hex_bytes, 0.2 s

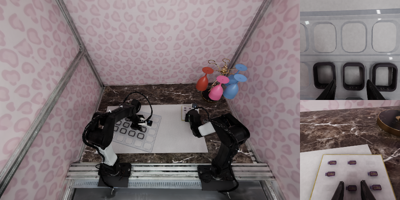R 278 853 514, 14 48 86, 99 -2 -15, 27. L -101 848 398, 34 94 -8, -30 3 -95, 48. Camera 887, -4 79 61, 100 5 0

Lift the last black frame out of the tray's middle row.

7D28058237D87F5813AFB7FD81482E7CB7ED8037DB
